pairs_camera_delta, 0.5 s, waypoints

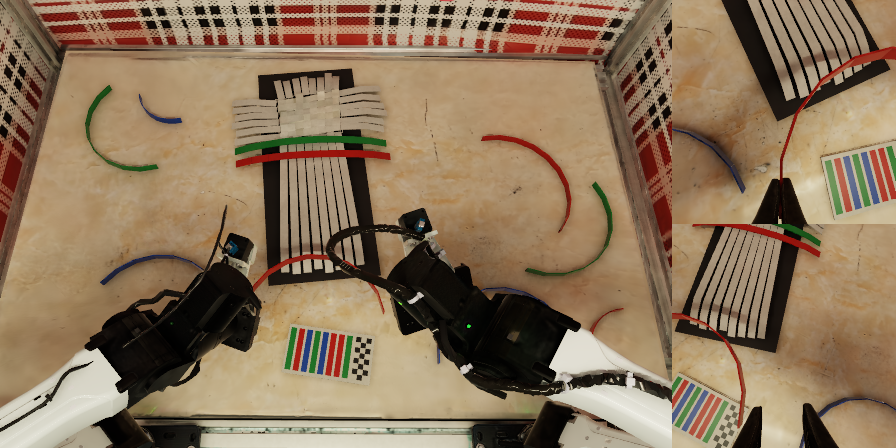R 106 74 724, -20 -24 95, 95 -29 12, 30. L -135 116 778, 25 -13 96, 94 28 -21, 1. Camera 859, 1 -40 -92

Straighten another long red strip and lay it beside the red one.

R: position x=+0 y=+0 z=+0 rotation rx=+0.1 ry=+0.0 rz=+0.0 grip=+1 | L: position x=+29 y=-22 z=-13 rotation rx=+4.4 ry=+0.9 rz=-4.0 grip=-1
